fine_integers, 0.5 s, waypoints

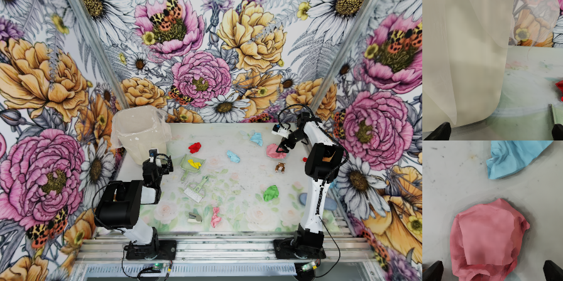R 507 -344 75, 22 35 -91, 83 -55 -2, 93. L 395 319 113, 96 6 -27, 6 -100 2, 94. Camera -128 56 880, 64 0 -77, 0 -100 -1
50714,-34399,7455,-25363,-13560,-5403,9317,39465,31897,11337,-24854,-1020,-18850,9367

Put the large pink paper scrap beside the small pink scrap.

48986,-34928,8975,-25122,-14001,-5417,9358,39468,31896,11343,-24841,-1013,-18864,9380
